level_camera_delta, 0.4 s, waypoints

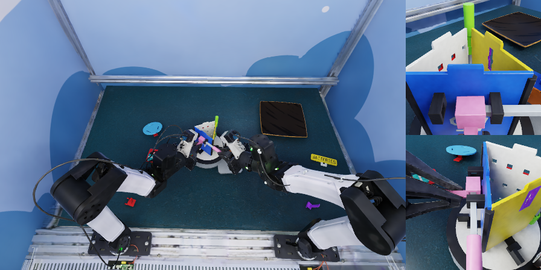R 68 715 413, -70 47 54, 62 3 78, 11. L -22 726 452, 61 27 74, 77 1 -64, 9. Camera 847, 0 82 57, 100 0 0

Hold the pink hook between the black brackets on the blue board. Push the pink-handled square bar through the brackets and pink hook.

R498500503500500500489 L500500500500500500491
